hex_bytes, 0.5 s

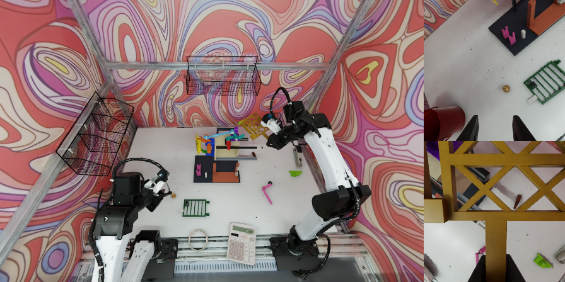R 266 603 490, -29 89 36, 79 1 62, 18. L -204 644 292, 22 72 66, 77 29 -57, 34. Camera 890, 1 77 64, 100 -1 0

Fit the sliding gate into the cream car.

86956670C91785E65CFFF8268C97E37AB8AE9FF9DE
